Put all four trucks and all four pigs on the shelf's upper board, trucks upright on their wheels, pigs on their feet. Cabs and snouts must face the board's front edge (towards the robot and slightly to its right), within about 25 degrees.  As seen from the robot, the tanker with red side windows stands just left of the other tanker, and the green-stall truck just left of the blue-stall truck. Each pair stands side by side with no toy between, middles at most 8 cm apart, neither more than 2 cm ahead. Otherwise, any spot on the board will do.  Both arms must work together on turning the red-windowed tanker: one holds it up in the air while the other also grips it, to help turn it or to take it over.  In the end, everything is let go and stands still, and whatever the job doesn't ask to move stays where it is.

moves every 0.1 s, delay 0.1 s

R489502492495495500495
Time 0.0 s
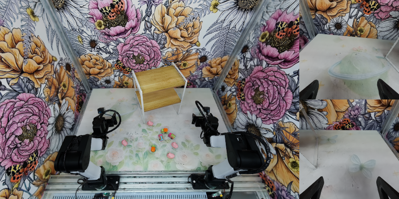C550 R592696382503535594600498498091 L430693380495528596599492508090

R478505485490489500495
R468505478486484499492
R461505474484481499492
R459509472482480498492
R460510471480480497492
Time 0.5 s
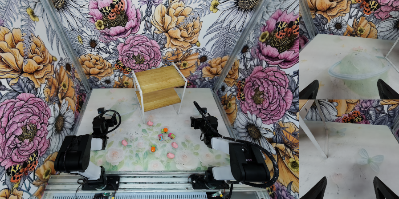C550 R583697375490547587599497513078 L430693380495528596599492508090

R461510469480480496492
R461509468480480495492
R462508465480480495492
R463507464480481494492
R464505463480481493492
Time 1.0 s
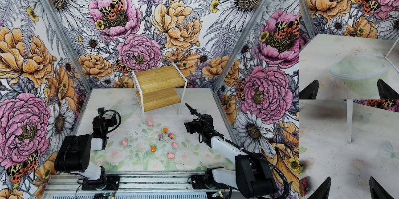C550 R568699366474566570593497537063 L430693380495528596599492508090

R465504463481481492492
R467503463481482491492
R471503464482483491492
R481504471486488492492
R487508475487490492492
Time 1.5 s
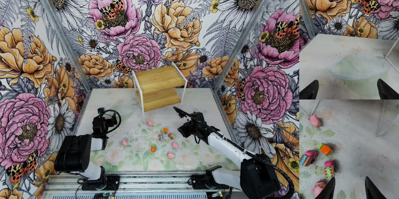C550 R554697355466580550581498558048 L430693380495528596599492508090

R489510477488491491494
R488508481489490492500
R490505485491492493500
R494506488492493494500
R495508490493493494500
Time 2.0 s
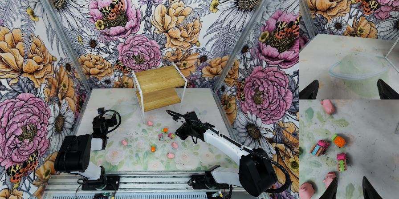C550 R550699350468587538575498566043 L430693380495528596599492508090

R496509492493493494500
R495508492493493494500
R495507493494493495500
R495507493494493495500
R497505493495495496500
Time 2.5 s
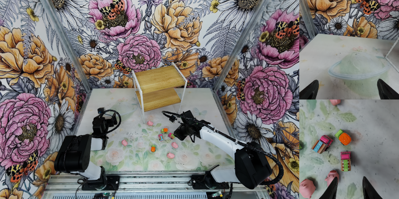C550 R547703349471591530570499572043 L430693380495528596599492508090

R498503493496496497500
R499501494497497498500
R500501495498498498500
R500500495498498499500
R500501495498498499500
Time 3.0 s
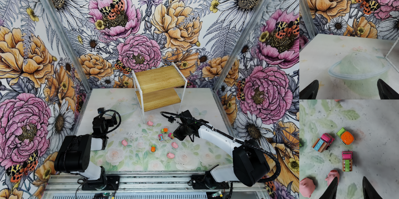C550 R547703349472592528568499573043 L430693380495528596599492508090

R500500496
R499500497
R499500498
hold
hold
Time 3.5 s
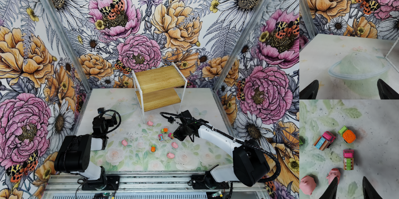C550 R547703348472592526567499574043 L430693380495528596599492508090

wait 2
R495513502
R491525505
R490530507
R492529507
R494520508
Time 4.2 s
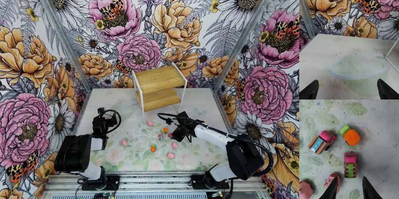C550 R545711348473593523565500576043 L430693380495528596599492508090

R494514508502502502500
R496510505502502502500
R498509503
R499507501501502501495
R500506499500502501495
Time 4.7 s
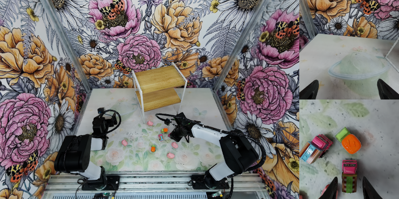C550 R543714351472593525565499576041 L430693380495528596599492508090

R501506498500502500492
R501506498500502500492
R502506498499502500492
R502506498499502500492
R502505498499502500492
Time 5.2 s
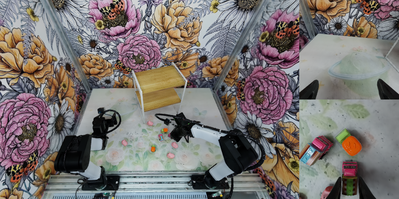C550 R543715351472593525565499576027 L430693380495528596599492508090

R502503499500502500492
R502502499500501500492
R502502498499501499495
R503495497499500499495
R503487497499500499506
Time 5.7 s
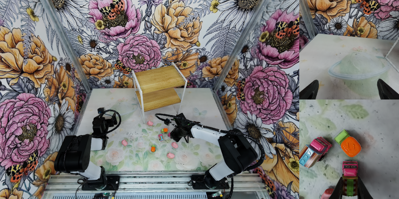C550 R542715351471592526566499575024 L430693380495528596599492508090

R502472493499492498500
R499457491499485498500
R484449493501478500500
R472450491502473502500
R462467489500472501500
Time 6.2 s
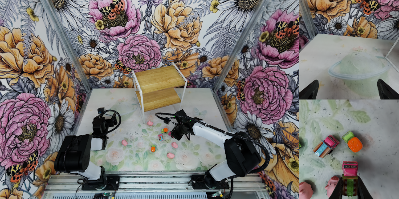C550 R541706350471593522558499582024 L430693380495528596599492508090

R458480488499472501500
R462489493498477500500
R462496497499479500500
R459498501500480501500
R456498504500479503500
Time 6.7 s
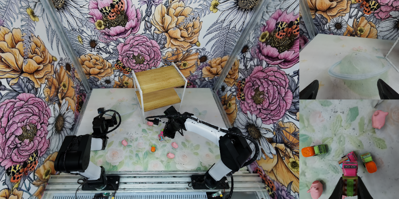C550 R524702348466594511530500595024 L430693380495528596599492508090

R456501506500479503500
R461502506501480503500
R465502504501482503500
R471501502501484503500
R476501503501485503500
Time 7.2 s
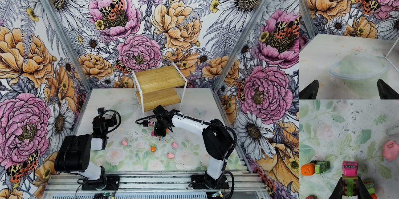C550 R511706350465593503510500599024 L430693380495528596599492508090

R481501502500486503500
R485501501500487503500
R487500500500488503500
R487499499500489502500
R487498500500490503500
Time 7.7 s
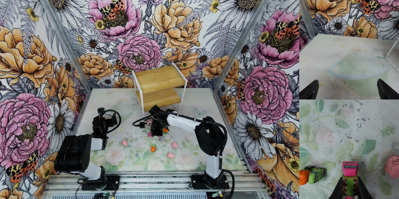C550 R507710352464593499499500600024 L430693380495528596599492508090

R487499500500490503500
R488499499500490502500
R490497500500492502500
R491494499500494503500
R493493498499495503500
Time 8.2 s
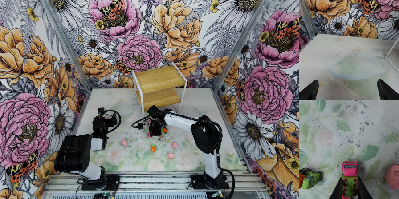C550 R505712352464593498492500600024 L430693380495528596599492508090

R494493498499496503500
R494493499499496502500
R494493499499496502500
R495494499499497502500
R498497498
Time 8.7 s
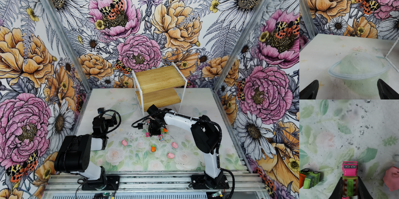C550 R503710352462593496490500599024 L430693380495528596599492508090

R500500497
hold
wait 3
R499506501
R499511501
R499514501 L511503496499508501495
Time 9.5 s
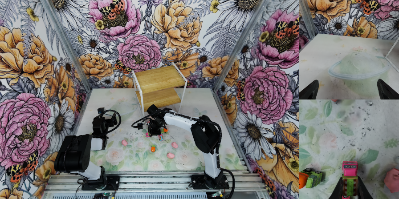C550 R503711351463593495488501599024 L430693380495528596599492508090

R499514501 L521505491499516501495
R500513500 L530507486498523502492
R500512499 L535505484499527502492
R501509499 L538501483501529503492
R501507499 L540501482501530503492
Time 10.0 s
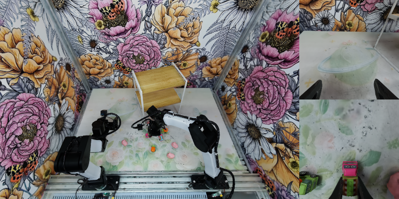C550 R503714352462593495488501599024 L439697376515531594599493486077

R501506499 L541502480500530503492
R501505499 L541503479500530503492
R501505498500501499521 L542503477500530503492
R501504498500501499521 L543505475500531503492
R501503499501500499512 L544506473500531503492
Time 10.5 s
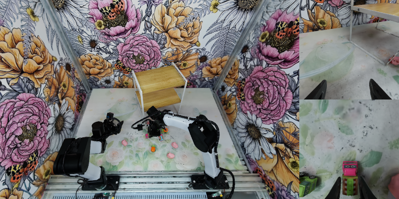C550 R503715351462592495488501599044 L452699370544533584589495455062

R501502501 L545506472500532503492
R504494502 L546506471500532503492
R506487502 L545505472499531503492
R511473503501501500500 L543504474500531502492
R515459503501502500500 L540502477501530502492
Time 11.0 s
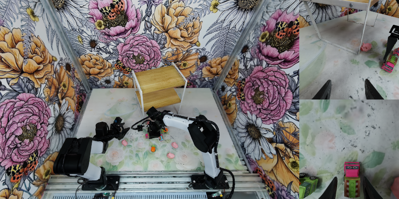C550 R503716350463593494488502599044 L468702360569537563568497427047

R512457504 L529501483501523501495
R520455513503507506500 L528503483500522501500
R530460518503512508500 L528504483500522501500
R531469515502512508500 L526503485500521501500
R533475517502513509500 L525504486500521501500
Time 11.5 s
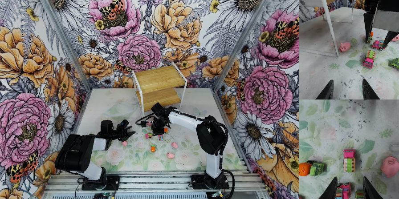C550 R513706354460592498497501600044 L478704355581539544548500412042

R530479520502514510500 L524505486499521501500
R530481520502514511500 L524505485499521501500
R532479525503515512500 L522506486498521500500
R532478526505515512500 L520508486498522500500
R528477524505513512500 L519508488498521500500
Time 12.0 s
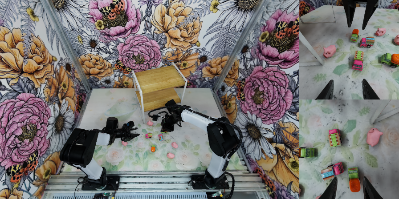C550 R527704361453588506516502599044 L485707353587542526528502404042

R528477524506513512500 L514505488498516499500
R526476523506513512500 L509501487497511498500
R525477521506512511500 L505499489497507497500
R518478518505509509500 L505497491497506497500
R514479515505507508500 L505496493497505497500
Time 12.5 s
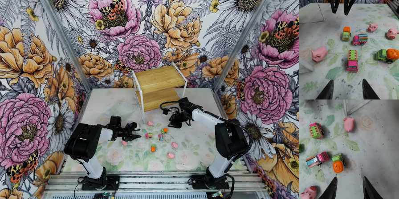C550 R539701368447583517532502595044 L488709352588544517518503402042

R511480513505506507500 L505496494497505497500
R511481511505506507500 L504497495497504497500
R510481510505505506500 L503498496498503498500
R509481509505505505500 L501499497
R508481509505504505500
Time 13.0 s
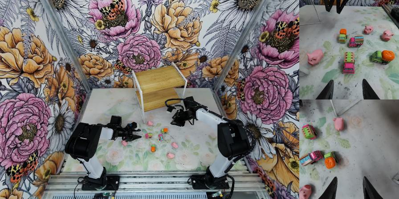C550 R543700372445581521538502592044 L489708350590542512513500401042

R508482508505504505500
R509482508505504505500
R507483507504504505500
R504483506504503504500
R502483505504502504500
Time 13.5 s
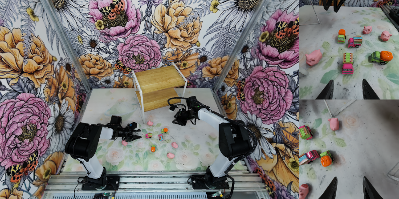C550 R546700373445580524541502591044 L489708350590542512513500401042

R501483504504501503500
R501484504504501503500
R501484504504501503500
R501485503504501503500
R501490503503501502500
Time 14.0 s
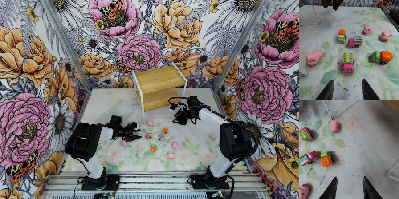C550 R546697374443578526542500591044 L489708350590542512513500401042

R500496502
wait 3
R500502499
R500502499
R500502499
hold
L512509504500501500500
L524518507500503500500
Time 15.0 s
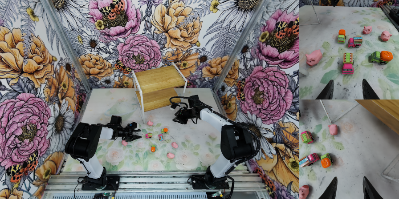C550 R546695374442577528543499590044 L490708350590541512513500401042

L522517508
L519515510
L517511512502498500500
L516511512502497500500
L514512508501497500500
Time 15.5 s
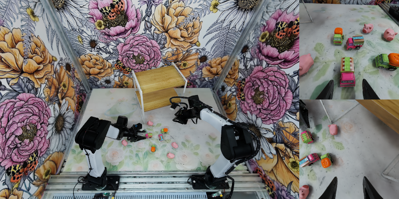C550 R546695374442577528543499590044 L498716351591541506508498400042

L509507507502497500500
L506505508502497500500
L503503506502497500495
L502502505501497500495
L501501504501497501492
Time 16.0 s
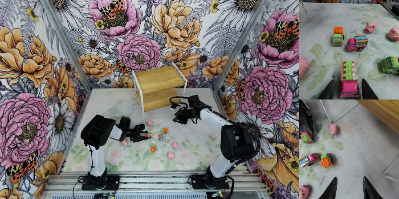C550 R546695374442577528543499590044 L501718353591540508509500400038

L500502503500498501492
L500503502500498501492
L500502502500498501492
L500502501500498501492
L500502500499499501492
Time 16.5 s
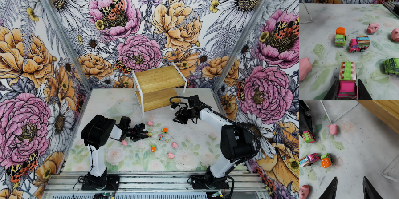C550 R546695374442577528543499590044 L501718354591541509510500400027

L499502499499499501495
L499502499499500500495
L499502499499500500506
L499502499
L499502498
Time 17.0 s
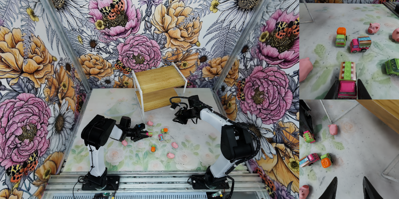C550 R546695374442577528543499590044 L501718354591541510510500401027

L499502498
L499502498
L499502498
L499502498
L499502498
L499495498
L500488497
L500475497499493501500
L500461498499485501500
L504445502501478500500
L508435509503475499500
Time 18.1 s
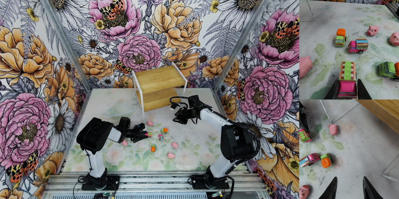C550 R546695374442577528543499590044 L501711351588544517520498402027

L510430514503472499500
L509430515501470499500
L508433515498468499500
L508431519497467499500
L508427524499466498500
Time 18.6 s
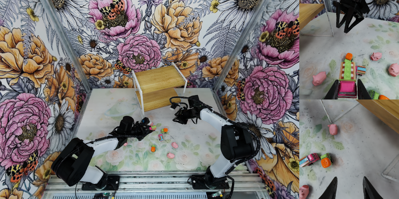C550 R546695374442577528543499590044 L508687351580543542547500411027

L506424524500466498500
L503427523500466498500
L500428523501466498500
L498430523502466498500
L496433523502466497500
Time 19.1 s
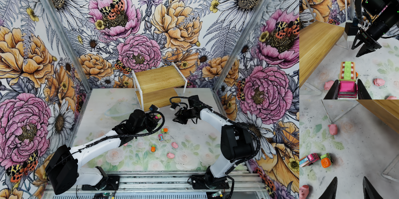C550 R546695374442577528543499590044 L515661357562543566573500431027

L494441524501466498500
L492446524501466498500
L489448525503466498500
L487450524504466497500
L484454524504467497500
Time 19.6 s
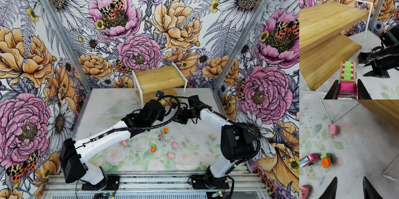C550 R546695374442577528543499590044 L519645365538543582591500457027

L482457523505467497500
L480461522505468498500
L479465521506468498500
L479470517506471499500
L478474513506473499500
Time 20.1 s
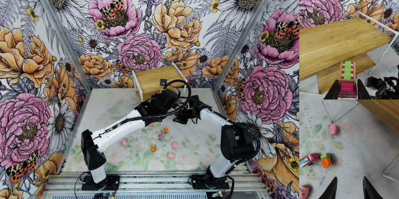C550 R546695374442577528543499590044 L519634376506540592600500494027

L478476508506477500500
L479477505505480500500
L480480501505485500500
L482483498504490500500
L484486495504493501500
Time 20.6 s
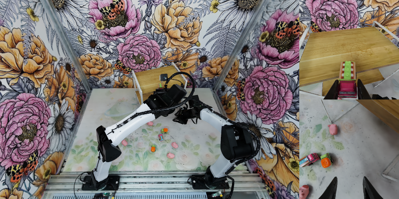C550 R546695374442577528543499590044 L517631379488538592599500512027

L487484496504495500500
L489483497504495499500
L490483497504496499500
L491484497504497499500
L494489498503498499500
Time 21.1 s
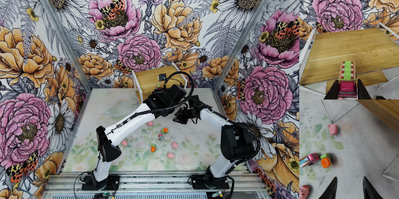C550 R546695374442577528543499590044 L514629379485536592599501516027

L496492498
L497493498
L498494498
L498494498
L498494498
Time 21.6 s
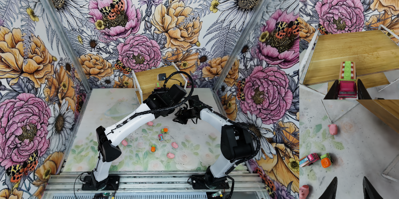C550 R546695374442577528543499590044 L514629379484535592598501517027

L498495499
L499497499
hold
L502502501
L502503501
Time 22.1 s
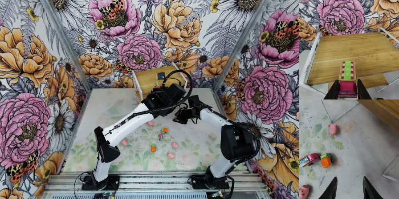C550 R546695374442577528543499590044 L513627378484534593598499517027

L502503501
L502503501
L502503501
L502503501
L502503501
L502503501
L499503516
L497504531499499501500
L497504539
L495507548499498501500
L496511548
L498512548
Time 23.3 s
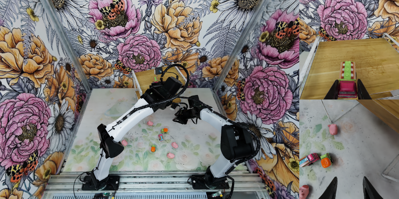C550 R546695374442577528543499590044 L510627391481534592598497521027

L500510535
L501511532
L502512532499502501500
L502512531
L501515528
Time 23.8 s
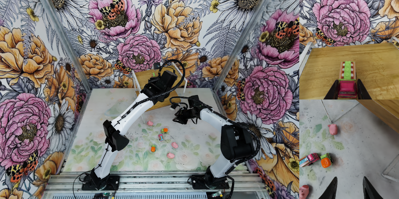C550 R546695374442577528543499590044 L509630403481534592598497521027

L500516519499502502500
L502511513
L503510510
L501504507
L499502505
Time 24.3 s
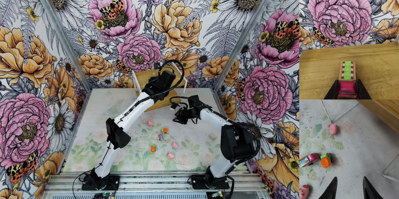C550 R546695374442577528543499590044 L509634407481534592598499521027

L498502505
L497502503
L497502503
L497502503
L497502503
